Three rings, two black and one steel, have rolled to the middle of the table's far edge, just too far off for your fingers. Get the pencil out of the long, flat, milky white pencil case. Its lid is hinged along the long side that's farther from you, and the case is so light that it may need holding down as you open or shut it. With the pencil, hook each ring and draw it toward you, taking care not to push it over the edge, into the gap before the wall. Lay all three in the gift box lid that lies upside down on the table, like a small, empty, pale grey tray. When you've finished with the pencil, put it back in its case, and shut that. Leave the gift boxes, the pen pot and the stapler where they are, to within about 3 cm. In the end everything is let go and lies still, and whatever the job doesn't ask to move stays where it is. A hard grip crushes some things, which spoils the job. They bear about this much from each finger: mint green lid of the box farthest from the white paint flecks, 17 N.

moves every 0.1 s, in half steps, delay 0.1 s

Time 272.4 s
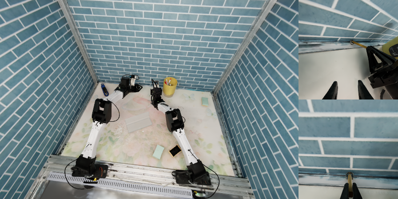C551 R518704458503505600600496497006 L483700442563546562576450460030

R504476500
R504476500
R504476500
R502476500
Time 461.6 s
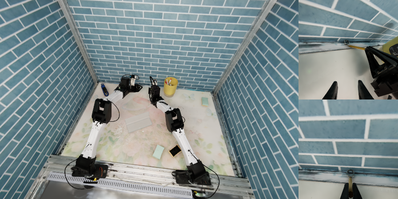C551 R512701457497513599600501503006 L483700442563546562576450460030

R502532496492500495500
R504532496492500495500
R504532496490500495500
R502532496490500495500
R502530496490500495500
R502530496490500495500
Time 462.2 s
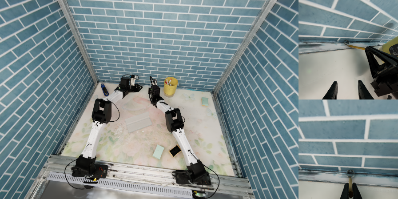C551 R512701457497512599600501503006 L483700442563546562576450460030

R504530496490500495500
R502530494490500495500
R502530494492500495500
R502530494492500495500
R504530496492500495500
R504530496492500497500
R502528496492500497500
R502528494492500497500
R502528494492500497500
R502526496492500497500
R502528496492500497500
R502528496492500497500
R502526496492500497500
R502526496492500497500
R502526494492500497500
R502526496492500497500
R502526496492500497500
R502526496492500497500
R500524494494500496500
R499522492496500496500
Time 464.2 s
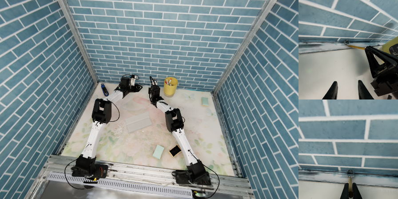C551 R512701457497513599600501503006 L483700442563546562576450460030

R501520492496500494500
R503520492496502494500
R501516492496500494500
R501514490496500494500
R503512490496500494500
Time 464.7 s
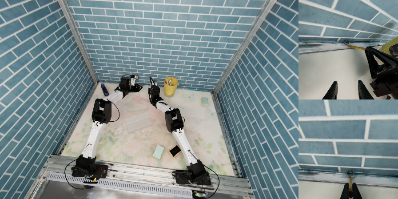C551 R512701457498511599600500502006 L483700442563546562576450460030

R503510490495500492500
R503508492496502494500
R503508492494502495500
R504506494494502496500
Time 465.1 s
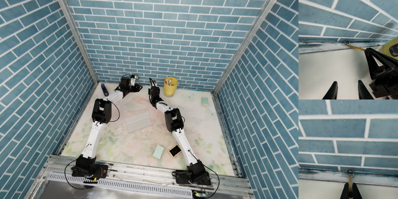C551 R512702456498510600600499502006 L483700442563546562576450460030

R505506494494502496500
R504506494494500496500
R504506494494500496500
R504506494492500497500
R504506494492502497500
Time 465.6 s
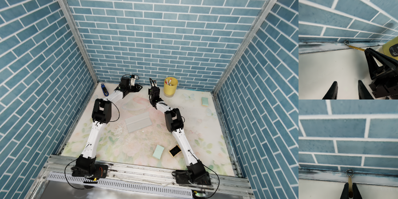C551 R512702456498509600600499502006 L483700442563546562576450460030

R504506494492502497500
R504506496492502497500
R504506496492500497500
R504506496492500497500
R504506496492500497500
R504506494492502497500
R504506494492502497500
R504506494492500497500
R504506496492500497500
R504506494492500497500
R502506494492500497500
R502506494492500497500
R502506494492500497500
R504496496494500496490
R504486498496500496494
R502476500498500496495
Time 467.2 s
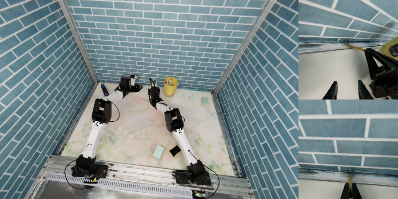C551 R512702456498509600600499502006 L483700442563546562576450460030

R502466502500500498496
R500466502
R502466502
R502468500
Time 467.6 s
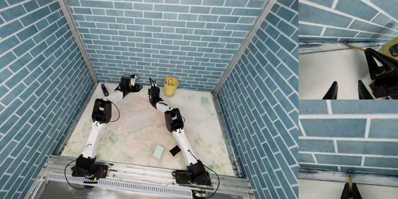C551 R512702456498510600600498502006 L483700442563546562576450460030

R502468500
R502468500
R502466500
R502468500
R502470502
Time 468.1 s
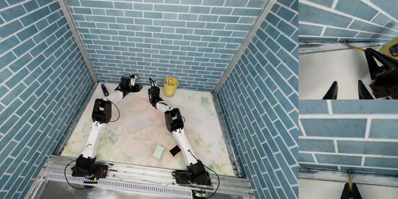C551 R512702456498511599600497503006 L483700442563546562576450460030

R502474502
R502474502
R502474502506502502496
R500476502506502502496
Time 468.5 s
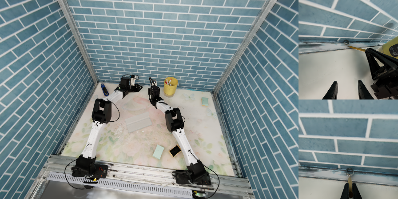C551 R512702456497513599600496503006 L483700442563546562576450460030

R500476504508500503496
R500476504508500503496
R500476504508500503496
R500478504508500503496
R500478504508500503496
R500478504506500504496
R500478504506500504496
R500478504506500502496
R500478504506500502496
R500480504506500502496
R500480504506500504496
R498480502506500502496
R498480502506500502496
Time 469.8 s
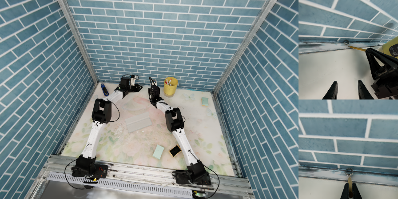C551 R512702456497513599600496503006 L483700442563546562576450460030

R496482502
R498486500
R498488500
R498490500
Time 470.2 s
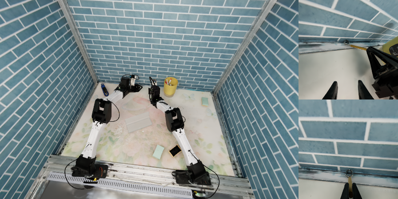C551 R512700456497511599600497503006 L483700442563546562576450460030

R498492500
R498492500
R498494500
R498494500
R498494500
R500494500
R500494500
R500496500
hold
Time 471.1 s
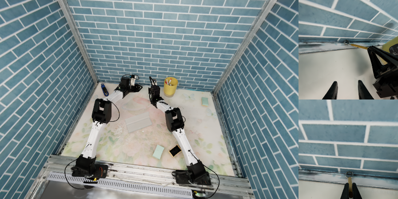C551 R512699456497510599600497503006 L483700442563546562576450460030

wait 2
R500510500
R502516500
R502522500496502500496
R502526500
R500532498
R502536498
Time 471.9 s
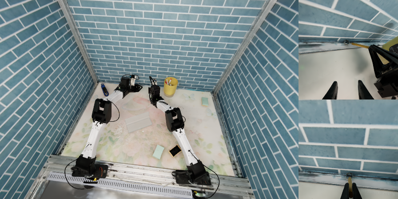C551 R512698457497510599600497503006 L483700442563546562576450460030

R502538498494500498496
R504538498494502498496
R502538498494500498496
R502538498494500498496
R502538498494500498496
R500538498494500498496
R500536498494500498496
R502536498494500498496
R502534498
R502532498
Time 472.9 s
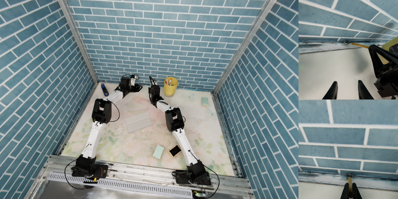C551 R512698457497510600600497503006 L483700442563546562576450460030

R500524498
R500516498
R500516498
R500516498
R500516498
R500516498
R500514498
R500514498
R500514498
R500514498
R500514498
R500514498
R500514498
R500514498
R500512498
R500512498
R500512498
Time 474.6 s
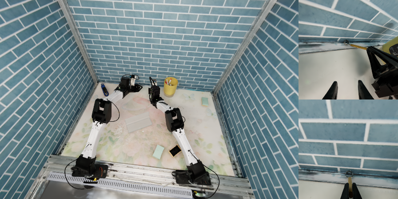C551 R512700456498510599600497503006 L483700442563546562576450460030

R500494500500500500496
R500476502502500500496
R500464502504500502496
R498454502506500502496
R498452502506500502496
R500448502506500502496
R500448502506500502496
R500448502506500502496
R498448502506500502496
R500448502506500502496
R498452500508500501496
R496454496508498501496
R494456495510498501496
R494444496516498503496
R492446497516498503496
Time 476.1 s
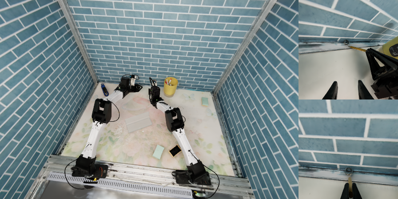C551 R513702456498512599600497503006 L483700442563546562576450460030

R492448497518498503496
R492450499514498503496
R492456499512498501496
R494464500510498501496
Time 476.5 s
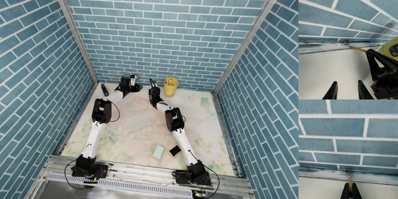C551 R513702455498510600600497503006 L483700442563546562576450460030

R496472500508498499496
R498478500508498499496
R500484500506500500496
R500488500506500500496
R500492500
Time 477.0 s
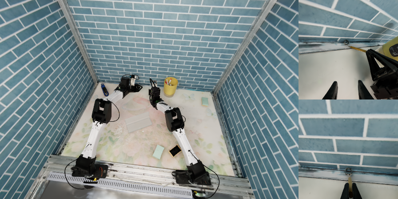C551 R513702455497509600600497503006 L483700442563546562576450460030

R502498500504500498496
R502500500
R502504500
R502510500
R502510500
R502510500
R502508500
R500508500
R500508500
R500508500
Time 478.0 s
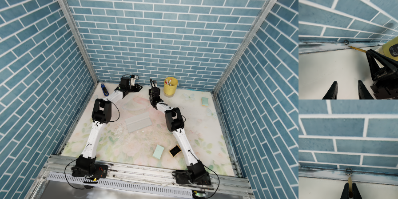C551 R513702455497508600600497503006 L483700442563546562576450460030

R500506500
R500506500
R500504500
R500504500
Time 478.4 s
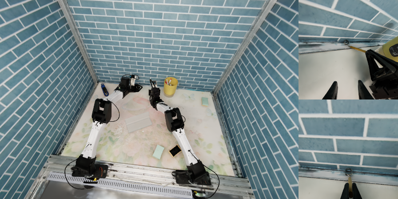C551 R513702455497507600600497503006 L483700442563546562576450460030

R500504500
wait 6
R498506500496498500496
R496508498
R494510498
R492514499496496500496
R494514500496496498496
R496516500496496498496
R494518500496496500496
R494516500496496500496
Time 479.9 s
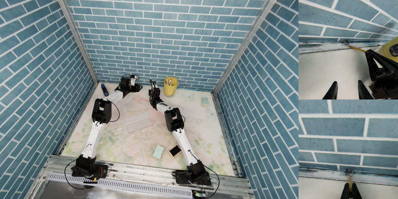C551 R513703455497506600600497503006 L483700442563546562576450460030

R494516500494496500496
R494514500494496498496
R494512500494496498496
R492510501496496500496
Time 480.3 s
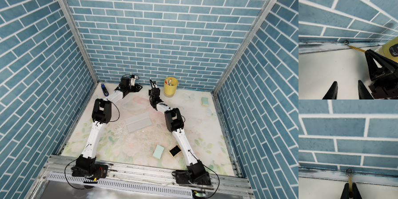C551 R512703455497506600600497503006 L483700442563546562576450460030

R494508500
R494506500
R496504500
R496502500
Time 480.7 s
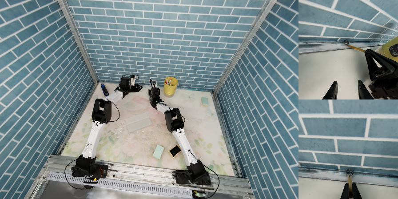C551 R512703456496507600600497504006 L483700442563546562576450460030

R496502500
R496502500
R496502500
R496504500
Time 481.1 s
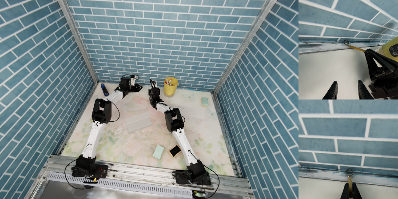C551 R512703456496507600600496504006 L483700442563546562576450460030

R496504500
R496502500
R496504498
R494502498
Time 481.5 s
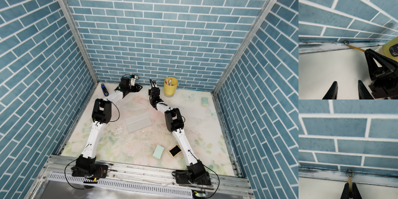C551 R512702456496507600600496504006 L483700442563546562576450460030

R496502498
R498504500
R498502500
R496504498
R496504498
R496502500500498502509
R498500500
hold
R498498500
hold
R498496502502498502500
R498496502
R498494502
R498492502
R498492502
